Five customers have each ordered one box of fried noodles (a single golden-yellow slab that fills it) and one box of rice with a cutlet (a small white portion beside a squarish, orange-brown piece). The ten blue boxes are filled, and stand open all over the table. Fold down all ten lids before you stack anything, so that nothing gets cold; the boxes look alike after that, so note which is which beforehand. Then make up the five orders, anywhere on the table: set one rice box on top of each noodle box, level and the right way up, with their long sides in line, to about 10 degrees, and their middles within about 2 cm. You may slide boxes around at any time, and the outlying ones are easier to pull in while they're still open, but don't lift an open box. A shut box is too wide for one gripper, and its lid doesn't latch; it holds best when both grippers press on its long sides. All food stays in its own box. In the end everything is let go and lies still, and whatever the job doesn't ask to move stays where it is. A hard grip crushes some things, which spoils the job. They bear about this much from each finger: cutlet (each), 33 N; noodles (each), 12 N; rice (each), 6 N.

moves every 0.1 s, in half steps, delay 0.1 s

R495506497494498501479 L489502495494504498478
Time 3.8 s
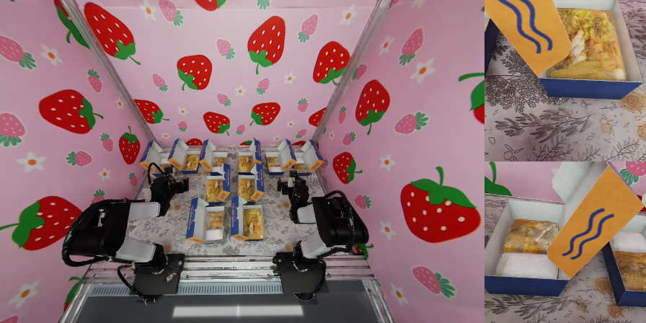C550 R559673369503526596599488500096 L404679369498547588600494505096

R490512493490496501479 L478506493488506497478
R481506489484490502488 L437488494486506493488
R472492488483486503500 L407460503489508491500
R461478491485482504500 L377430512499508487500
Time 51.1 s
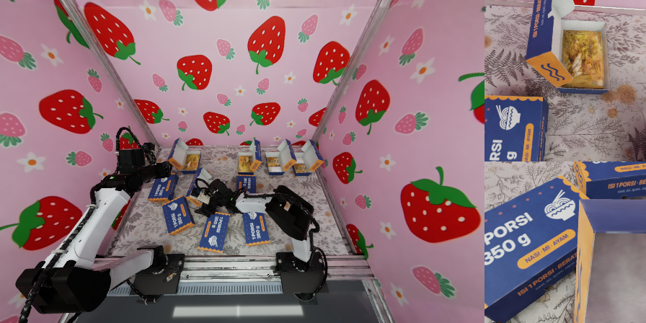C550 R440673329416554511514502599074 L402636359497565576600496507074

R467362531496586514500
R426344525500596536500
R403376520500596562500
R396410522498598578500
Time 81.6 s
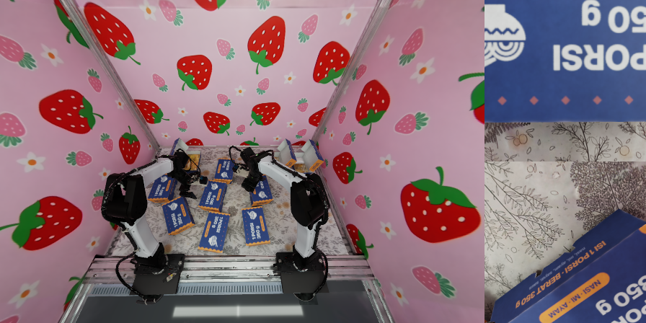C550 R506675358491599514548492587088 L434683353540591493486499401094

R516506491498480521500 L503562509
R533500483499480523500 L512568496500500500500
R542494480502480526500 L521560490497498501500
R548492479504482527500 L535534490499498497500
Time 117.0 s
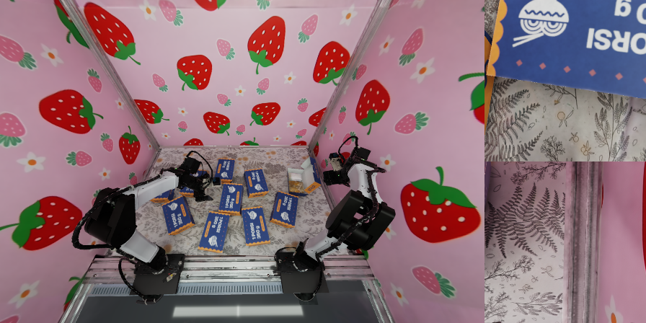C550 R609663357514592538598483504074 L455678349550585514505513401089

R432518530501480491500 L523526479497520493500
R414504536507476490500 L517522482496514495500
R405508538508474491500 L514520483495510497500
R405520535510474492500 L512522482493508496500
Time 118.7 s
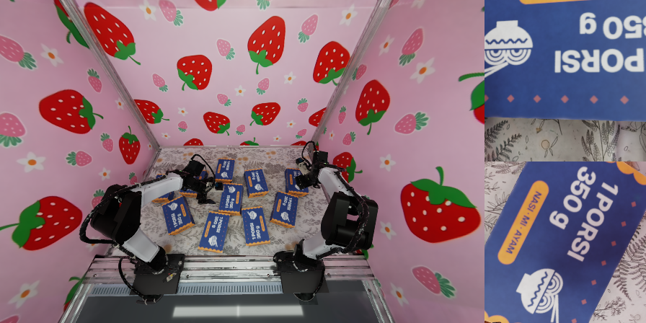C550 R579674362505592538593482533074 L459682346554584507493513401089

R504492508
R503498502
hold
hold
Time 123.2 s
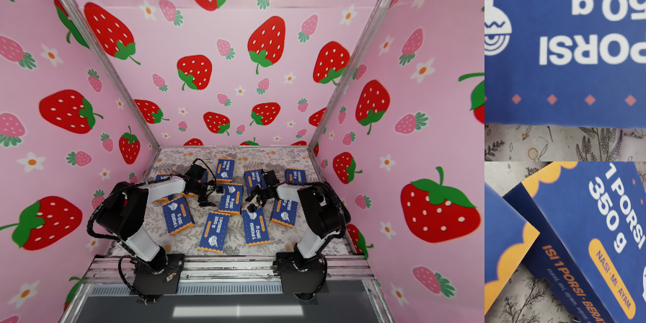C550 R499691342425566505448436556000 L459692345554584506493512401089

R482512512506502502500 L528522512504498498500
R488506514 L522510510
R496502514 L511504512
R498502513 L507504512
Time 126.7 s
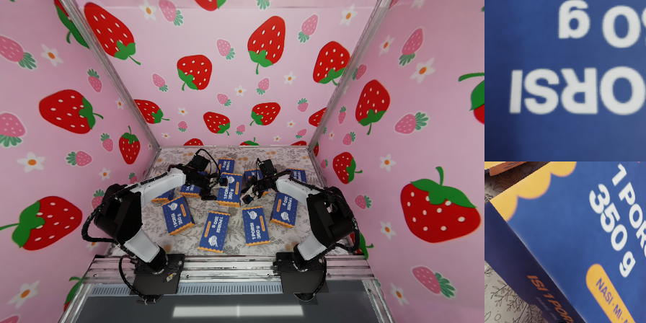C550 R493672348425565507448434555000 L464675350554584507493513401089

R401432605512468537500 L584394594508540431500
R396432602508468534500 L582394593507538432500
R395430596508468534500 L582392593507536435500
R391430591507468536500 L580392589506534437500
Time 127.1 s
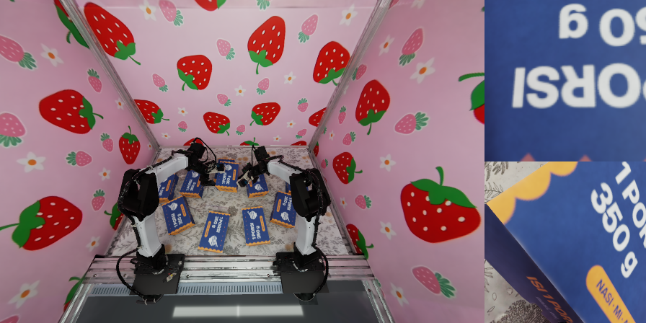C550 R488674371425566507447435555000 L459675372557582507494512401089

R391438577510468535500 L585406578508534438500
R391446562512468537500 L591420565508532441500
R399458522512468537500 L598444526509532443500
R403466494512468537500 L604462502507532447500
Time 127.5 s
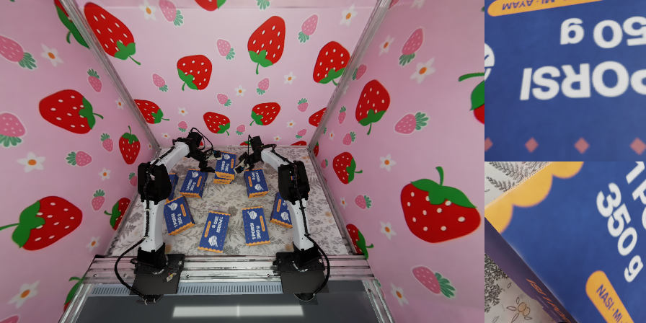C550 R484677391426566508447434554000 L455675392561579509495516401089

R412462470510468535500 L601466478506530451500
R417456469511470534500 L596468478504526455500
R448482480505480525500 L558502485499516473500
R479508488498488513500 L519536493495506489500
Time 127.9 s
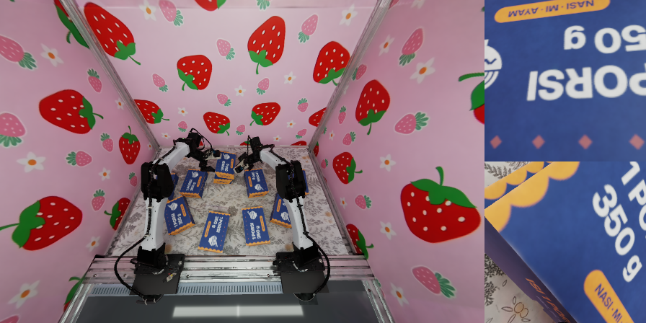C550 R484680393425566507447434554000 L455677394563577509494517402089

R496510492496496507500 L495542497493498500500
R514512497494502498500 L474542499492492512500
R511502495 L485514497496496509500
R504496493498500499500 L493496500499498504500
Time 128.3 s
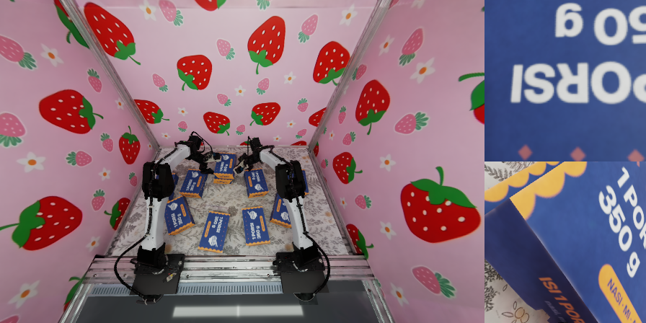C550 R483681393424565506448434554000 L453683394561579508495514401089

R510492492 L484488499
R522488493 L474484499
R525470495 L468460498
R523452494 L468438498
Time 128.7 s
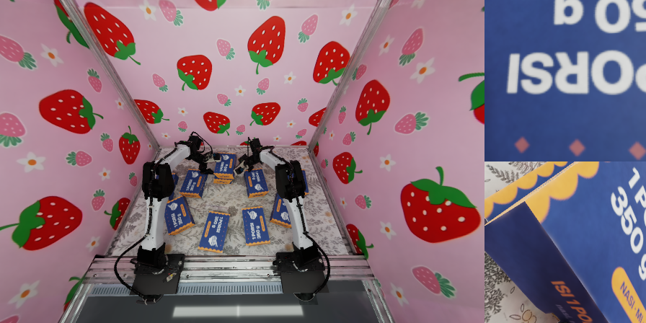C550 R484683391425566505447435555000 L452684394560580508496513401089

R523428498 L473408501
R519406501 L482392495
R511406505509498504500 L491420489
R507416504509498504500 L493462481493504500500
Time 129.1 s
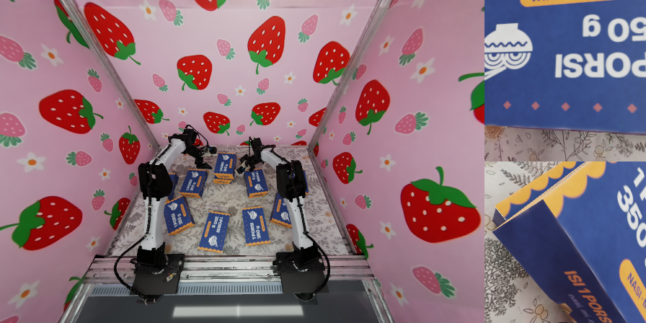C550 R486681391426567503447438557000 L449670397560579512497517402089

R507436500509498504500 L492500476487502501500
R507450500507498504500 L494508479488502499500
R507452500507498504500 L494504487493502500500
R507452500507498504500 L497502491
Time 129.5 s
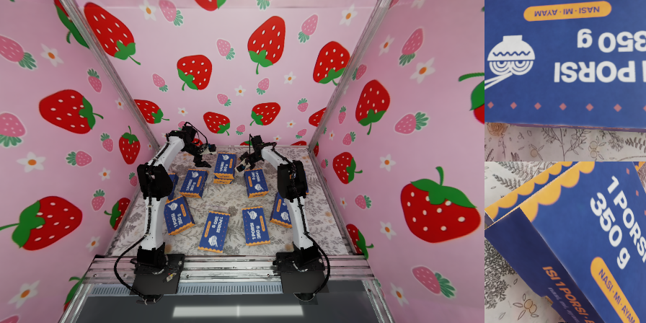C550 R486678391426567503447438557000 L448668395560580510496515401089

R505454503507498504500 L496500495
R502462504507498504500 L496498499
R499478502505498503500 L497494501
R497496498 L499492502
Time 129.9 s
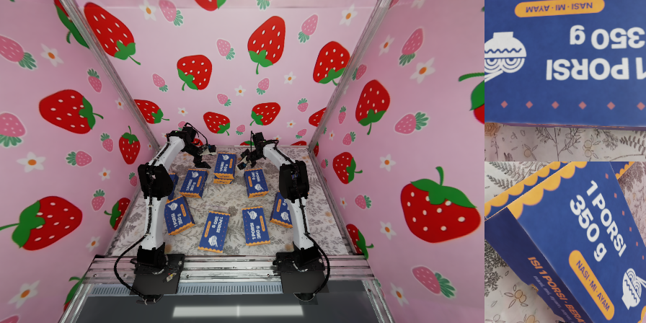C550 R487672391425566506447435554000 L448669394559580507495513401089

R497506498 L502494501
R497508498 L503494502
R498508499 L503494502
R498508499 L502494501
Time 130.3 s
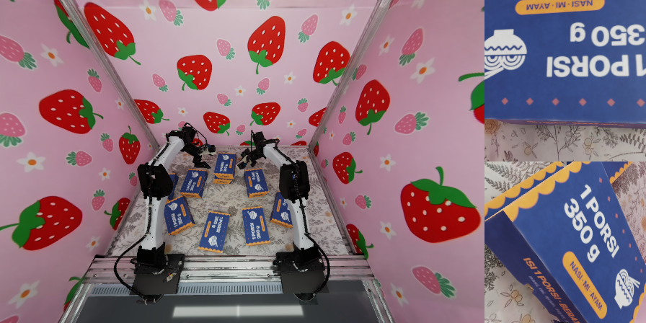C550 R487670391424565506447434554000 L448668394559580508495513401089

R498510499 L503496499
R498508499
R498508499
R498508499
R500508500
R493500493486512500500 L497500493502502501500
R487492484474522499500 L492500490503504502500
R466470465454538501500 L472500462502506504500
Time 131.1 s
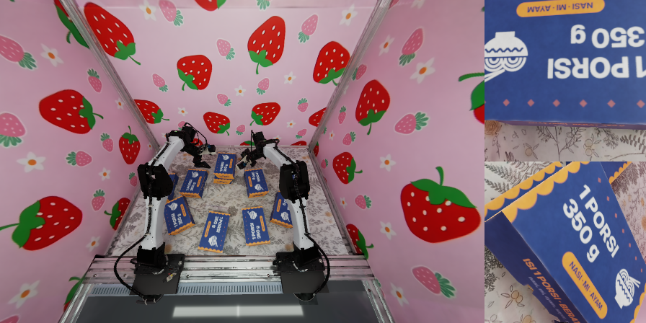C550 R487671391424565505449436557000 L448669394560580507495512401089

R446446447441548502500 L453488440507504504500
R422430429436554503500 L430474410510502507500
R412430420432558501500 L417462397513500509500
R409454413429560498500 L412466391513498509500
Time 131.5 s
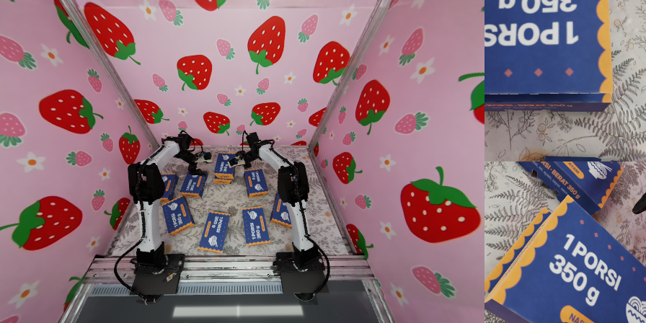C550 R478666382424565501462455581000 L441672381559581501494506400089

R409478416426562496500 L409480384509496511500
R409494416424564495500 L406494378504494512500
R409494420424564495500 L407500373501492513500
R407490424427566497500 L406500370500488514500
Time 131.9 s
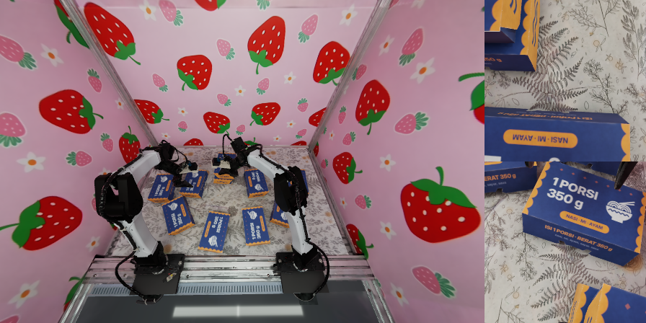C550 R462663365426566493482491598000 L427669360558582504498506400089

R404484427432566498500 L407500369498484513500
R407500434433566499500 L408504367497478512500
R407514441435566500500 L409508365494472513500
R413540447433568499500 L412530369492466512500
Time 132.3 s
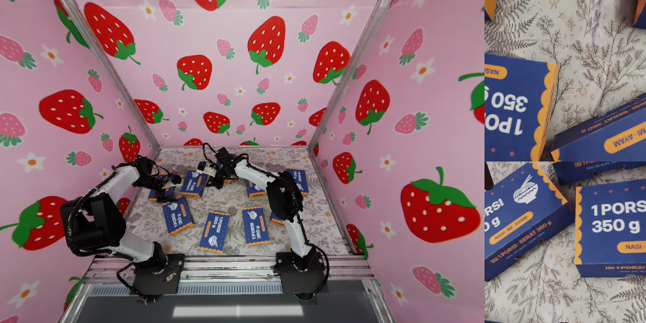C550 R446666349426566487508528596000 L412668340555583511512506401089

R414554452433568499500 L416546377493464510500
R419566456436564498500 L425572385490460508500
R421580457440560496500 L433586395488460507500
R442580468456544495500 L453574419489468505500
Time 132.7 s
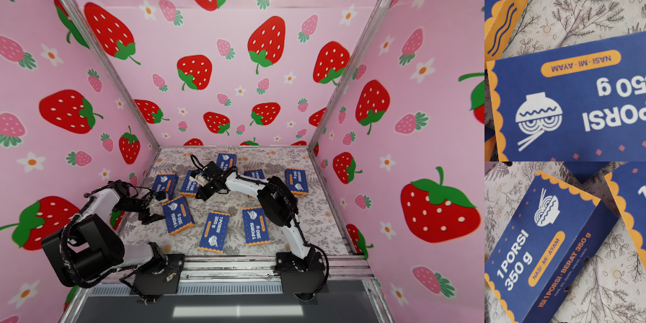C550 R435674336425564484533557575000 L399675321550584522537503407089

R458566480471532493500 L468554440492476504500
R476536501488522497500 L482528466496490507500
R482516512497516501500 L492516480497498508500
R489510519503512502500 L496508485496502507500
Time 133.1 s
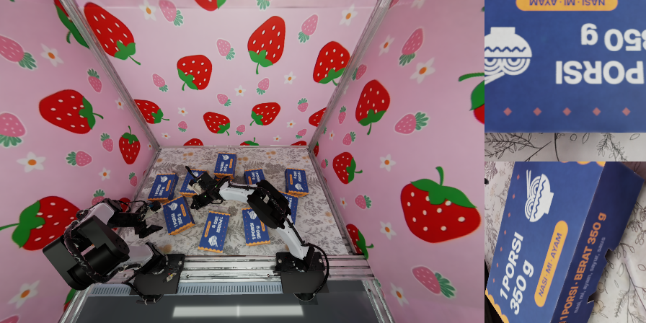C550 R429683329426564481544568559000 L394683313548584527550499414089

R492512519506510502500 L498508484494502506500
R495514518507508500500 L501508484494502506500
R496516517507506500500 L501508484494502506500
R496514514506506499500 L500506486495502504500
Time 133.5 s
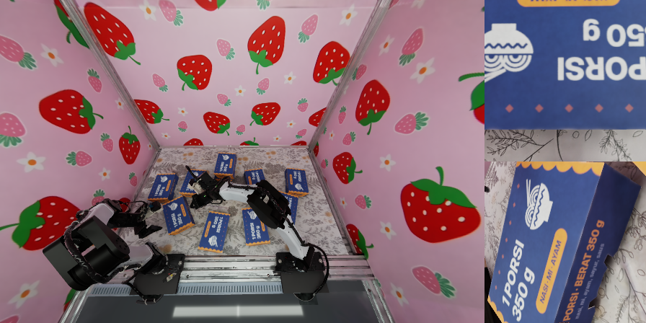C550 R428682330425564483545568558000 L393683313546584527550500413090

R497514508 L499504490
R499510504 L502504494
R501506503 L503502495
L504500498
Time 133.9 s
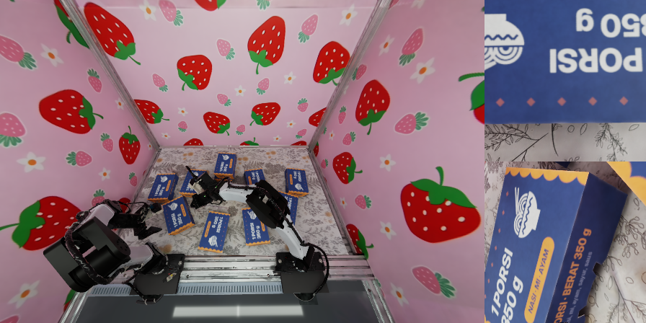C550 R428684331425565487547567558000 L393684312545586526549500413090

hold
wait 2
R497508501501498503500 L494516506502500501500
R494518501 L488534511504498505500
R493532500 L491556513504498505500
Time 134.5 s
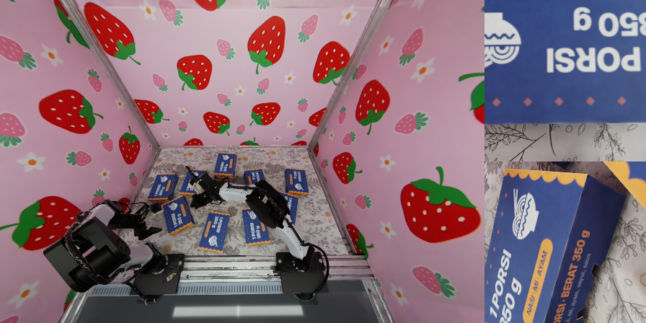C550 R428685332425564487547567558000 L393685311545586525549500413090

R493542496 L494570516505496503500
R489538491 L502562518503496502500
R486530488499500502500 L511550524503496502500
R483514489 L511528524503498502500
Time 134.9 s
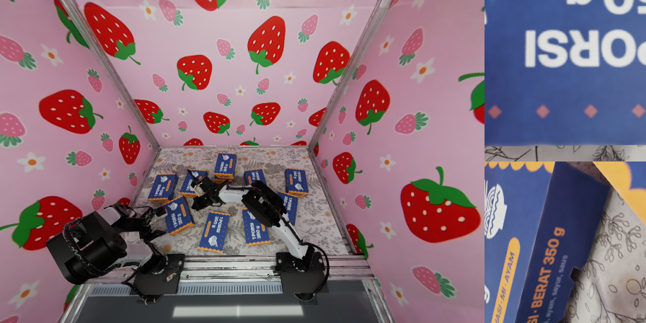C550 R427692332425565487547567558000 L395694311545586524549499413090

R484504487 L509516518503498499500
R489498491 L503508514
R493496496 L502506511
R497498498 L503504509
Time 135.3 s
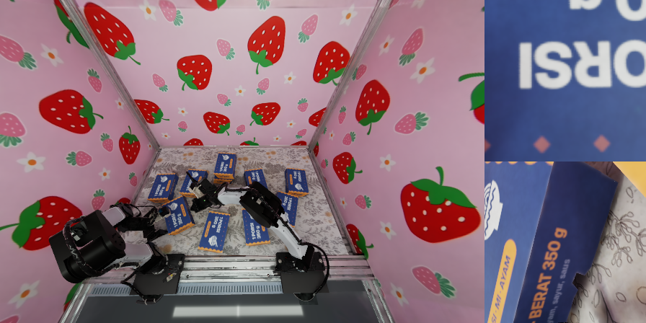C550 R426693330424564486547567558000 L396696312544586524549500413090

L503504509
L503504509
L504504508
L503502507
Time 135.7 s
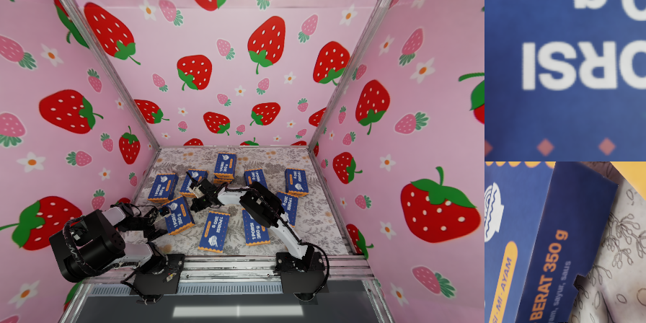C550 R426693330424564487547567558000 L396697312544586524549499413090

L503498507
L501498506
L502498504
hold
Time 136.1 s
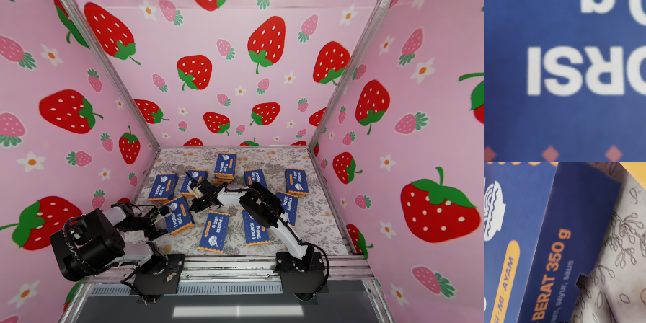C550 R425693330424564487547567558000 L396697313545586525550499413090

hold
hold
hold
R493500496501498498500 L507500504
R488500492 L516500508
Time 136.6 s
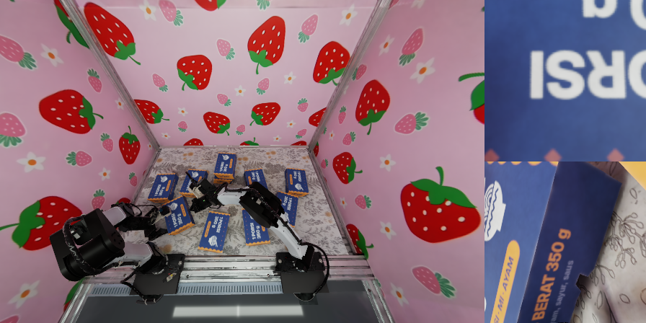C550 R425693330424564487547567558000 L397697313545585526550499413090

R484500487500496500500 L518500509
R483498486499496502500 L514500507502498497500
R480490487499494504500 L512496508506496494500
R476484479497492508500 L516492508507498490500
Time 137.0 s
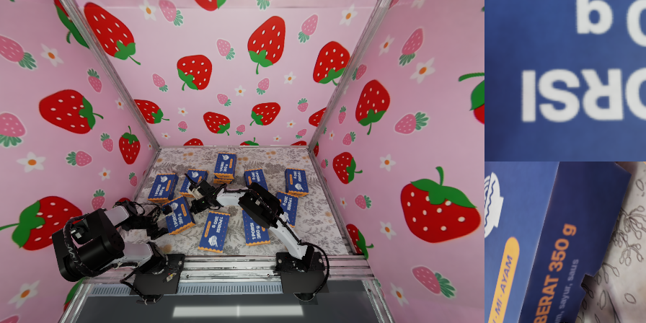C550 R425694329425565486547567558000 L399698314546586524549499413090

R461460447496480517500 L536472514510498478500
R444434415493468524500 L554450519516498465500
R429372398498460539500 L568428521517498456500
R412308379500452555500 L578406523518498447500
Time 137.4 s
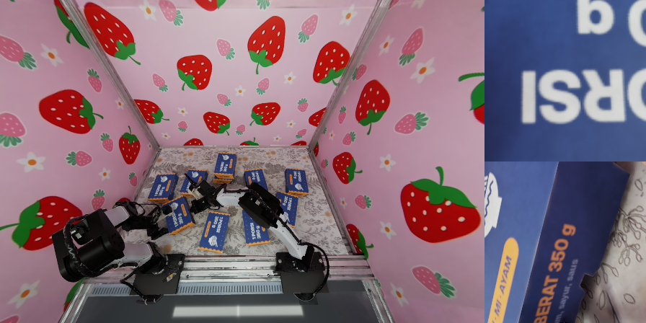C550 R425695329425565486547566558000 L399697314546585525549499413090

R415280374500450558500 L579382521518498444500
R417250368500448558500 L582364521519498443500
R420244370500450555500 L581350523520496444500
R424248373498452554500 L579344526524496446500
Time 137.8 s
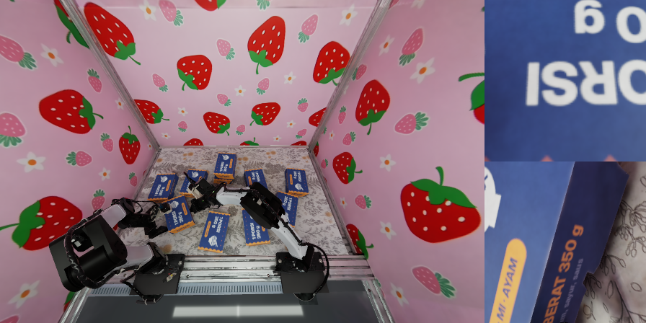C550 R426690328427566485549566557000 L400689314547585524549498413090

R427256382500454555500 L576354534525498447500
R429266393501458556500 L572366543527498448500
R434288430503472557500 L576392574527510448500
R439302465506484559500 L579412605528520451500
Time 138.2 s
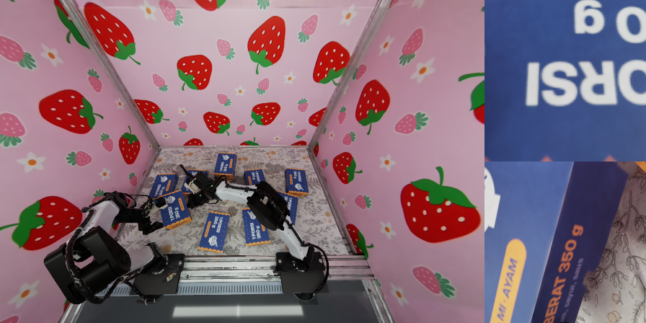C550 R426678329426566486549566556000 L400677316547585525548499412090

R446322502506498559500 L593428634524536449500
R448332531510508557500 L605436646520546448500
R445344550515516558500 L610440645516552451500
R440352566517520557500 L616438637512554450500
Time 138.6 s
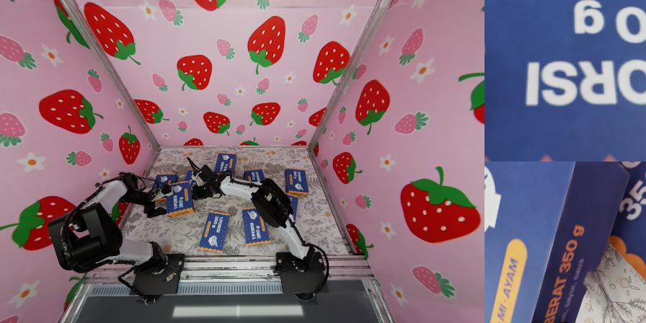C550 R430676341426567498560567545000 L402676333551585513530496405090

R434356574520522557500 L618438626506554451500
R432362584521524555500 L622440617499554451500
R427374577522520553500 L619452603499548454500
R424384572526514551500 L615462591500542457500
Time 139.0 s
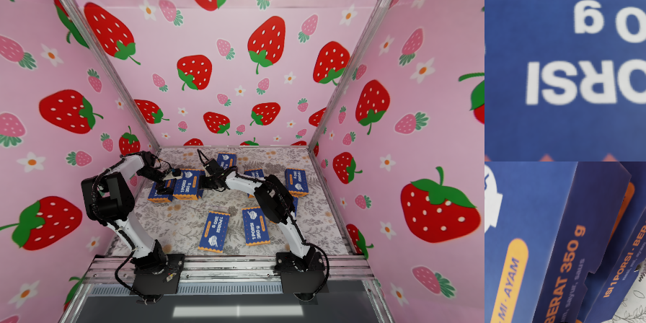C550 R436677359428567519569566528000 L407676358554584500504497400090

R417398538527500549500 L607480552499530458500
R411406515527490549500 L599496525496520459500
R409398500527484549500 L585504492491512463500
R411404494527482547500 L580510481487508465500
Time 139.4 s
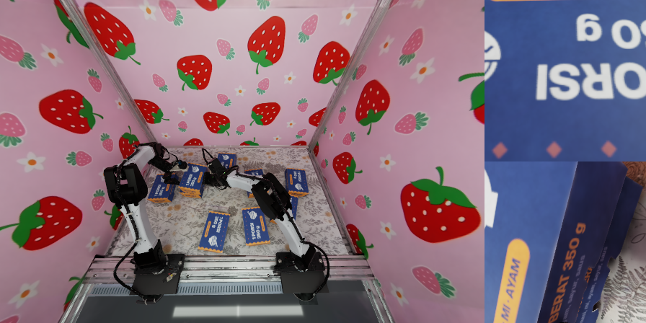C550 R439682367432568528573566519000 L410679371555584496491501400090

R446452502519488529500 L547526483489506481500
R479498510509498511500 L514544486491506496500
R496506514506502502500 L494536491494504506500
R512512518503506495500 L472526496497500515500
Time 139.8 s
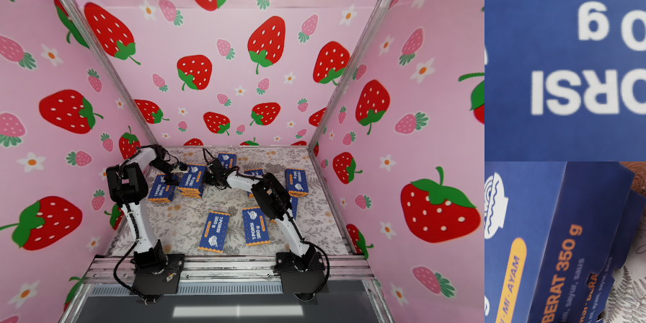C550 R438682369430565530571567520000 L409684372554584496491501400090

R503502509504502498500 L475506498498498511500
R497488501506498502500 L479496498500498507500
R504486498 L471490500
R513484499 L461486501
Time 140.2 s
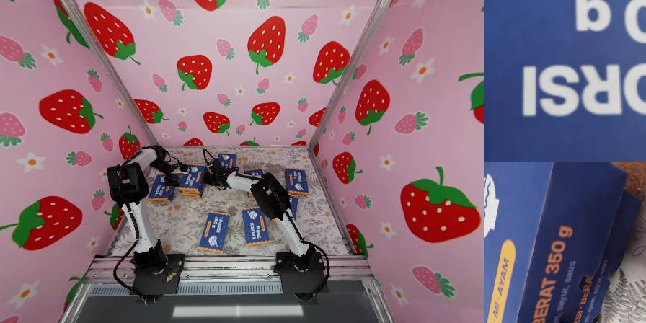C550 R438683369431566530572567519000 L408685372553585495491500400090

R517464499 L456464502
R517436504507498504500 L455448499
R512404508508498506500 L468432493499502504500
R508386506508498506500 L478420486501504506500
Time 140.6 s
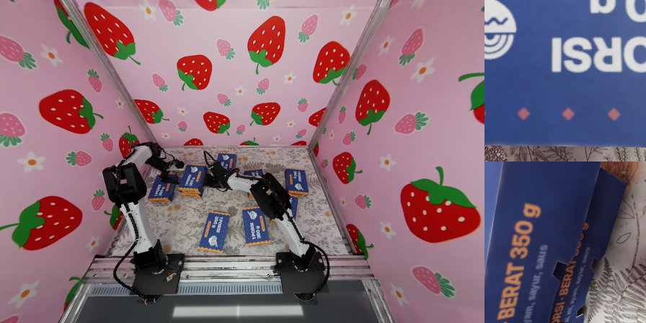C550 R440685367432568529573565519000 L404679374553585499493503400090

R507398507508498506500 L486444481498504506500
R503416509508498506500 L488462482498504506500
R504436508508498506500 L487476484498502506500
R504446508507498504500 L486478488501502506500
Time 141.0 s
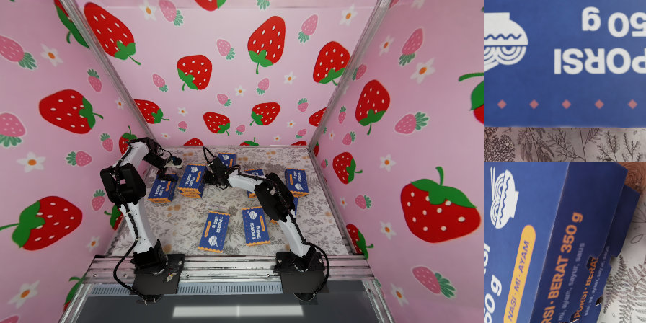C550 R441678367432567530573566519000 L403673373553585498492502400090

R503446509508498506500 L484478492503502507500
R503446509508498506500 L484478494504502508500
R501446510507500507500 L485480497504502508500
R499454509506500506500 L489482498504502505500
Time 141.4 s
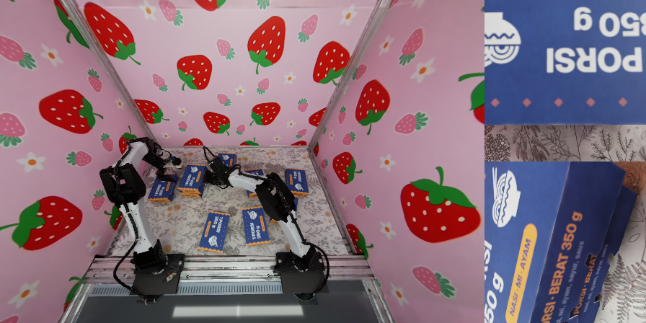C550 R441676367432567530573565520000 L403672372552585497492501400090

R498474503 L494488498
L497496498
R501512496
R502514497
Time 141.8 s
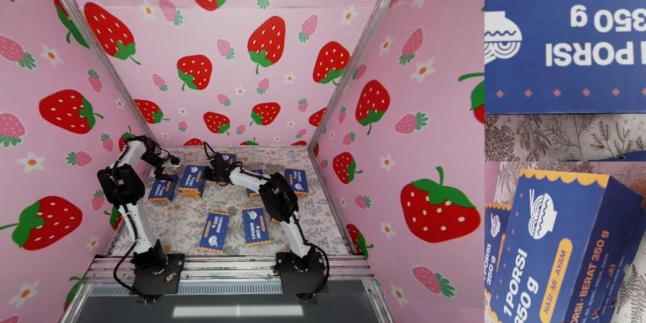C550 R441670368430564532571567522000 L401670372551586498491503400090

R501514498
R501512498
R501512498
R501512498
R501512498
R501512498
R501512498
R514504490502490489540 L512492503507500500460
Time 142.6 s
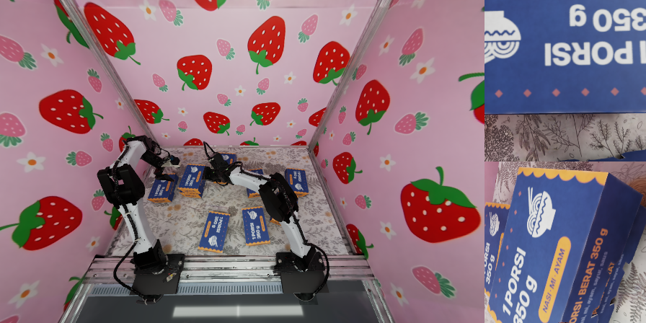C550 R441670368430564532571567522000 L401670372551586498491503400090

R525496481507480478540 L524482504515500503460
R556474470517464468540 L559462494521504502460
R583442466527452463540 L592444484522506500460
R616426459534444463540 L631448476515514496460
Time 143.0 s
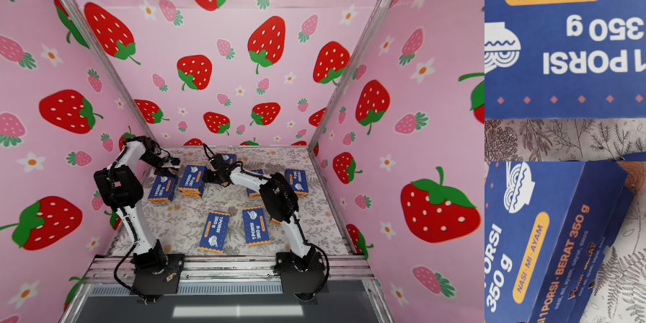C550 R446673365435572526576558530057 L405667370549587502490508401032

R640428451538440465524 L648464473508516491478
R659460438534438463508 L656490471503520488500
R666494428527438460500 L656504471503520485500
R663510424522438459500 L659506471507522486500
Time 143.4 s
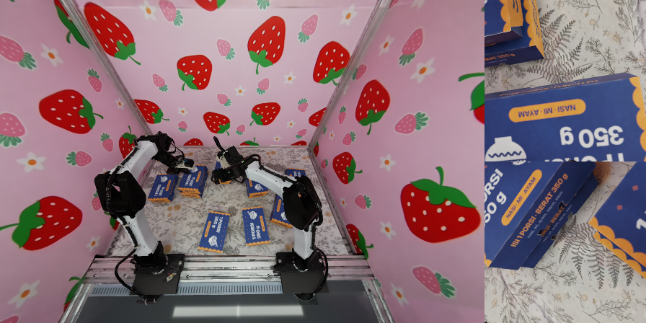C550 R467662360441577523572538558090 L427660365550587500476513404000

R663508421518438462500 L661500470511522483500
R660502421515440467500 L662494469512522482500
R661496420512442472500 L662492469512522479500
R658498418508446477500 L661494468510522478500
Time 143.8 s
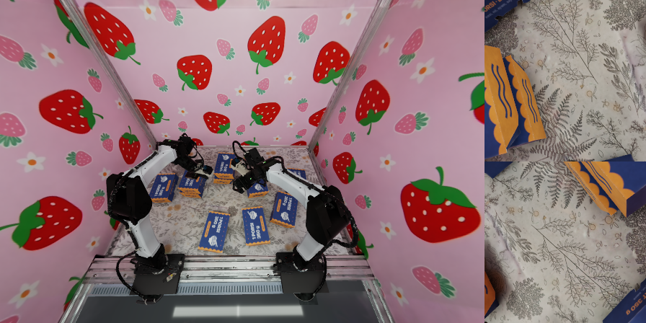C550 R494663351451586517560519578090 L452661358553585494462518409000

R657502415504448479500 L662494466507522478500
R654502413502454482500 L663496464504522476500
R651502410500458486500 L665498465501522477500
R646502410498468492500 L669502473502520475500
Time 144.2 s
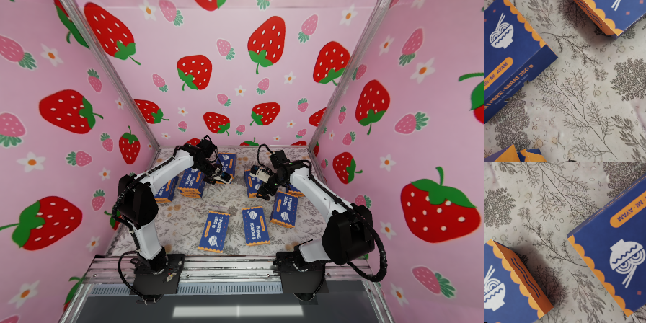C550 R521662342458590514547508588090 L476659350558581489450525417000

R644502410498472496500 L671508477501520474500
R640504415501482498500 L667524476501518474500
R636504422503486502500 L665536480500516471500
R617530436508482503500 L655564480499512473500
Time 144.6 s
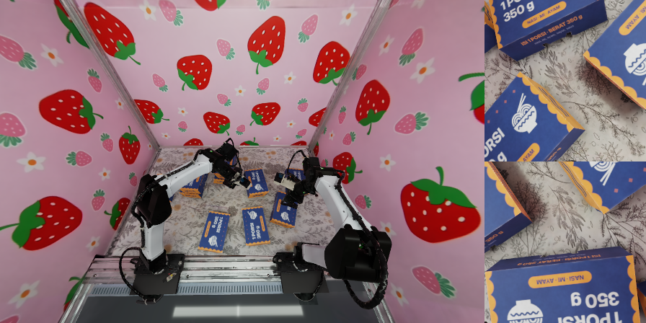C550 R549663334463591517546502589090 L501660344563576483442532425000

R600556447511478505500 L649582481497510472500
R569594454512468508500 L639592479496510473500
R550616468512464511500 L631594476494510477500
R524600475506470513500 L601578478495508482500
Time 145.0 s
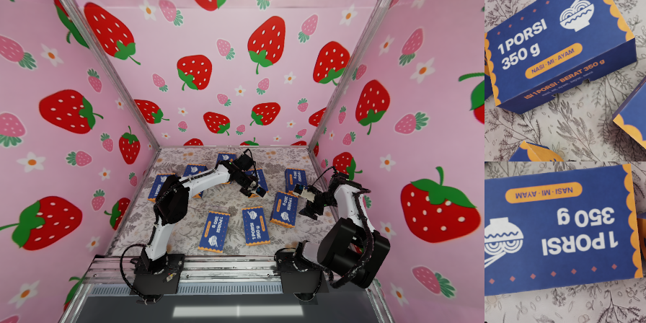C550 R568673326462590520543499590090 L520673340567570478440535428000

R508572481503480514500 L577560482496506485500
R497530491505488511500 L549526492497504486500
R490510493503494509500 L536508500499502487500
R486500493501496510500 L528504502498502489500
